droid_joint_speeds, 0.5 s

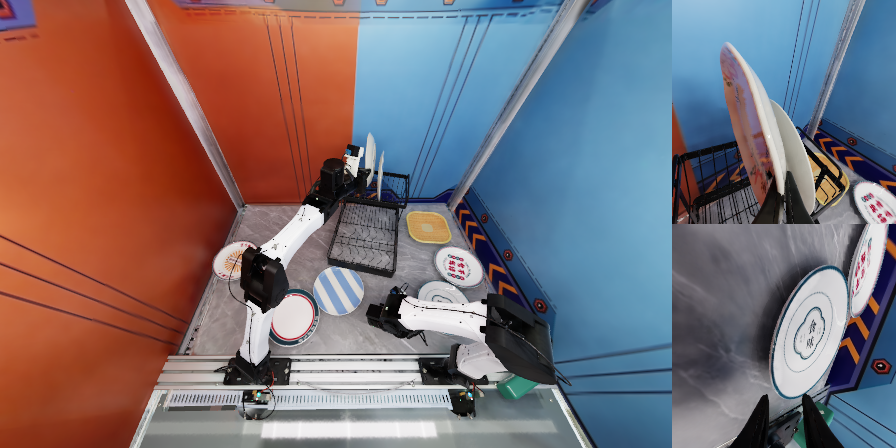R joints 62 92 46 -76 34 46, 143 -236 67, 30 -65 -70, 31 -63 72, 27. L joints -29 122 119 0 15 -9, 537 -50 377, 72 -69 -7, -68 -72 16, 6. Camera -56 58 795, 65 0 -76, 0 -100 0

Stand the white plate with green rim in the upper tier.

[-0.07, 0.05, -0.12, 0.22, 0.03, -0.07, 0.70, -0.01, -0.02, -0.14, 0.15, -0.01, -0.01, 1.00]
